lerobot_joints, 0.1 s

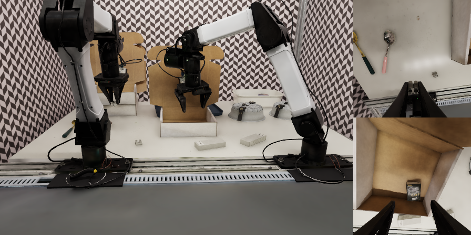R joints 54 117 101 -70 11 36, 269 7 95, 19 -6 -98, 28 -95 12, 69. L joints -4 72 61 -70 0 7, 226 286 133, 14 -2 -99, -20 -98 -1, 17. Camera -633 101 340, 95 -3 -30, -4 -100 0
{"right_j1.pos": 53.7, "right_j2.pos": 117.2, "right_j3.pos": 101.3, "right_j4.pos": -69.9, "right_j5.pos": 11.4, "right_j6.pos": 36.2, "right_grip.pos": 77, "left_j1.pos": -4.4, "left_j2.pos": 71.8, "left_j3.pos": 60.8, "left_j4.pos": -70.1, "left_j5.pos": 0.5, "left_j6.pos": 7.2, "left_grip.pos": 19}

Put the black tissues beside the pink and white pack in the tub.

{"right_j1.pos": 53.8, "right_j2.pos": 117.0, "right_j3.pos": 101.1, "right_j4.pos": -71.9, "right_j5.pos": 11.4, "right_j6.pos": 36.3, "right_grip.pos": 78, "left_j1.pos": -4.4, "left_j2.pos": 71.8, "left_j3.pos": 60.8, "left_j4.pos": -70.1, "left_j5.pos": 0.5, "left_j6.pos": 7.2, "left_grip.pos": 0}
